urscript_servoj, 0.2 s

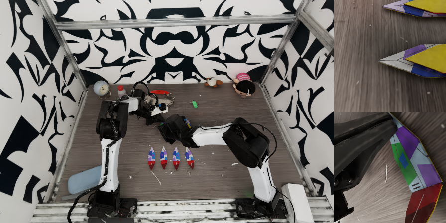R joints 51 122 71 11 2 91, 355 114 47, 52 58 -63, -43 -46 -78, 34. L joints -8 135 92 -34 51 75, 439 109 16, 1 -78 -63, -100 -1 0, 2. Camera -148 70 882, 60 1 -80, 1 -100 -1
servoj([0.8857, 2.1347, 1.2425, 0.1961, 0.0435, 1.5968]) # right
rq_move(163) # right
servoj([-0.1365, 2.3489, 1.6035, -0.5898, 0.8878, 1.3100]) # left
rq_move(250) # left

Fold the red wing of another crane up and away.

servoj([0.8714, 2.1472, 1.2693, 0.1778, 0.0367, 1.5910]) # right
servoj([-0.1370, 2.3493, 1.6036, -0.6065, 0.8638, 1.3033]) # left
rq_move(251) # left
